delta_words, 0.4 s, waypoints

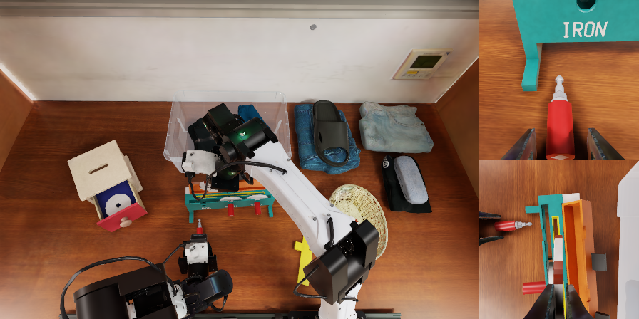R -62 613 267, -38 92 3, -1 -4 100, 6. L -112 804 160, -7 41 91, 100 1 8, 34. Camera 820, 1 88 47, 100 -1 0

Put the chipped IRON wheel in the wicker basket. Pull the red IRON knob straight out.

R right 173 down 18 away 24 tipaway 6 cw 28 tipright 15 close 6 L right 9 up 41 away 2 tipaway 1 tipright 3 open 1
